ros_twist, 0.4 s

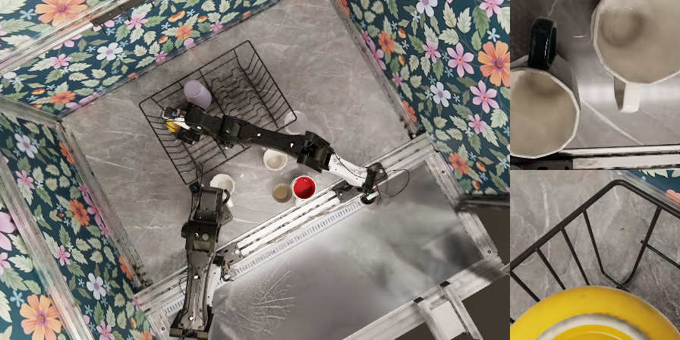R 490 165 139, 58 59 -57, 70 -71 -2, 81. L 163 188 197, 11 -8 -99, 0 -100 9, 40. Camera 170 44 1216, 5 -2 -100, -48 -87 0

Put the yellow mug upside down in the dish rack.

right_twist: {linear: {x: 0.000, y: 0.000, z: 0.001}, angular: {x: 0.00, y: 0.00, z: 0.00}}
right_gripper: {position: 0.040}
left_twist: {linear: {x: 0.000, y: -0.002, z: -0.001}, angular: {x: 0.00, y: 0.00, z: 0.00}}
left_gripper: {position: 0.041}
